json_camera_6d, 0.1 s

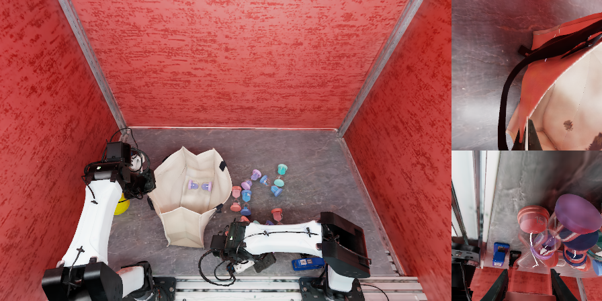R 136 345 764, 44 43 79, -41 -69 60, 44. L -250 122 775, 23 25 94, 92 -36 -13, 2. Camera 888, 2 -63 -77
{"right": {"position": [0.136, 0.345, 0.764], "rotation": [-0.798, 0.589, 0.128, -0.411, -0.687, 0.600], "gripper": 0.044}, "left": {"position": [-0.250, 0.122, 0.775], "rotation": [-0.308, -0.899, 0.311, 0.924, -0.360, -0.126], "gripper": 0.002}}

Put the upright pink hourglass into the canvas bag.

{"right": {"position": [0.122, 0.320, 0.735], "rotation": [-0.814, 0.569, 0.119, -0.413, -0.709, 0.572], "gripper": 0.036}, "left": {"position": [-0.250, 0.122, 0.775], "rotation": [-0.308, -0.899, 0.311, 0.924, -0.360, -0.126], "gripper": 0.000}}
